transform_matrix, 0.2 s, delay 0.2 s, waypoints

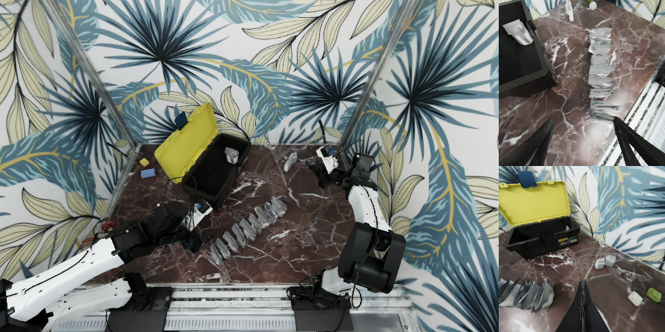R 401 -301 235, 69 62 -38, 67 -74 0, 0. L 180 91 194, 45 -51 -74, -75 -66 0, 82. Camera -118 -58 894, 62 -1 -78, -1 -100 0
right matrix: 0.284 0.668 0.688 0.401 0.252 -0.745 0.618 -0.301 0.925 -0.002 -0.380 0.235; gripper: 0.000
left matrix: 0.490 -0.748 0.448 0.180 -0.551 -0.664 -0.505 0.091 0.675 0.001 -0.737 0.194; gripper: 0.082

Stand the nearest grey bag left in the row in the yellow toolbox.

right matrix: 0.292 0.662 0.690 0.400 0.249 -0.749 0.614 -0.301 0.923 -0.007 -0.384 0.235
left matrix: 0.514 -0.735 0.441 0.120 -0.561 -0.678 -0.476 0.107 0.649 -0.003 -0.761 0.156; gripper: 0.083
